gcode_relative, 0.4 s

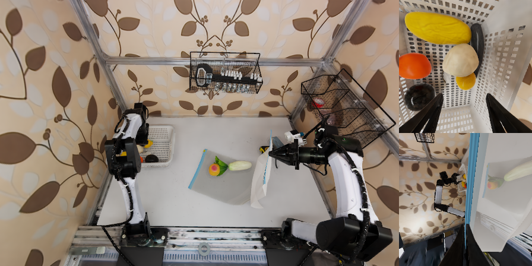R 238 -210 323, 30 86 -41, -16 -38 -91, 3. L 468 388 108, 19 18 -97, 97 10 21, 73. Camera -123 62 889, 63 1 -78, 1 -100 0

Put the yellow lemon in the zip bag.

T1 G91 G1 X0.0 Y0.0 Z0.0 A0.0 B0.0 C0.0 S0.0
T2 G91 G1 X7.0 Y1.5 Z-29.6 A3.0 B0.5 C0.5 S74.3
